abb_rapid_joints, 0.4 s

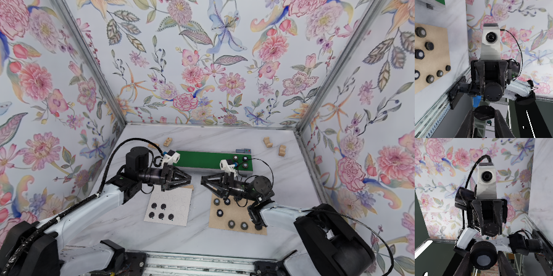R joints 30 89 27 74 -52 103, 240 -11 240, 13 98 14, -4 14 -99, 28. L joints -20 74 42 6 67 -67, 244 58 239, 3 -98 -18, 4 -18 98, 24. Camera -44 -36 809, 65 4 -76, 6 -100 -1
T_ROB_R: MoveAbsJ [30.4,89.1,26.7,73.7,-51.9,102.6], vmax, fine, tool0;
T_ROB_R: g_MoveTo 28.3;
T_ROB_L: MoveAbsJ [-19.6,74.5,41.6,6.0,67.2,-67.1], vmax, fine, tool0;
T_ROB_L: g_MoveTo 23.6;

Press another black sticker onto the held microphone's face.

T_ROB_R: MoveAbsJ [30.4,89.1,26.7,73.4,-51.9,102.6], vmax, fine, tool0;
T_ROB_R: g_MoveTo 22.4;
T_ROB_L: MoveAbsJ [-19.9,73.6,42.6,5.7,67.3,-66.5], vmax, fine, tool0;
T_ROB_L: g_MoveTo 20.2;
